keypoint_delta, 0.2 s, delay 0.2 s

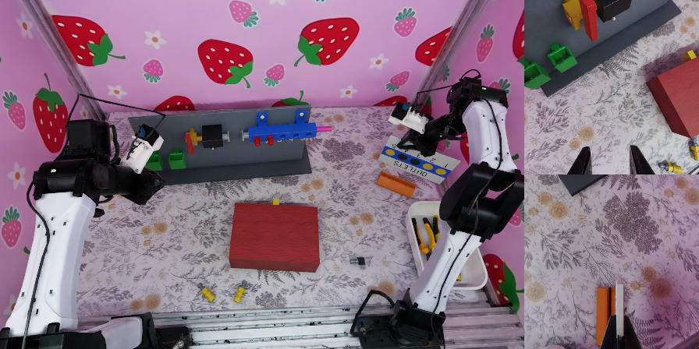R 396 698 557, -42 86 27, 47 -5 88, 4. L -236 613 380, 31 82 48, 88 -5 -48, 30. Camera 874, 1 84 55, 100 -1 0

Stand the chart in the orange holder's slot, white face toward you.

R421477457456472491444472486 L559503545568466442601456501
